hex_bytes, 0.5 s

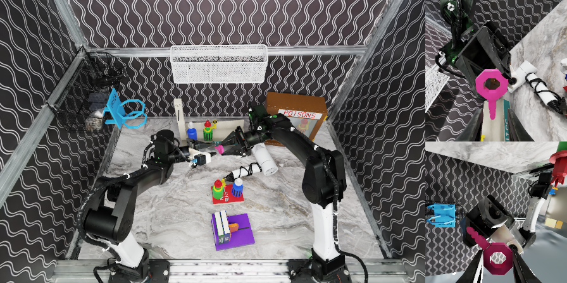R 34 651 483, -93 19 -31, 34 14 -93, 33. L -7 672 497, 95 14 29, 7 79 -61, 30. Camera 888, -1 78 62, 100 1 0

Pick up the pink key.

8087FF80280180B800C4680E7F58507F77F17FBAB9
